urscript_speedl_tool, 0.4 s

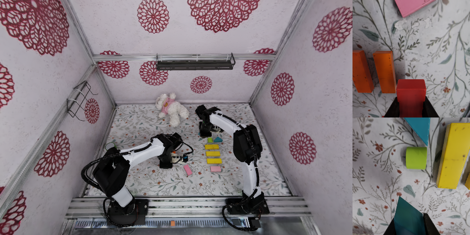R 168 812 526, -1 99 11, 1 11 -99, 28. L -61 813 329, 1 100 1, 0 1 -100, 29. Camera 887, -1 77 64, 100 1 0

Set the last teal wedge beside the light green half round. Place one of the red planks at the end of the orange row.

speedl(in_tool([0.016, 0.009, 0.091, -0.01, 0.01, 0.00]), a=5) # right
rq_move(195) # right
speedl(in_tool([-0.001, 0.002, 0.093, 0.00, 0.00, 0.00]), a=5) # left
rq_move(194) # left
